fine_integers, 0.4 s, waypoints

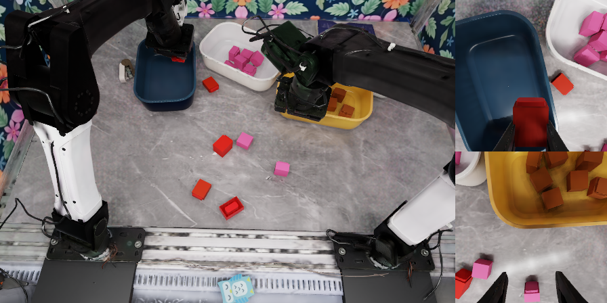R 286 -125 126, 30 -8 -95, -27 -96 0, 51. L 446 161 135, 33 -6 -94, -16 -99 1, 31. Camera -133 20 693, 48 2 -88, 3 -100 0
28585,-12541,12594,30327,-4176,4891,5093,44570,16148,13477,30521,-2361,5218,3104

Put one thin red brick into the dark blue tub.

21501,-11237,12117,30643,-3838,3440,5178,46365,19230,10949,30420,-3285,5317,1904
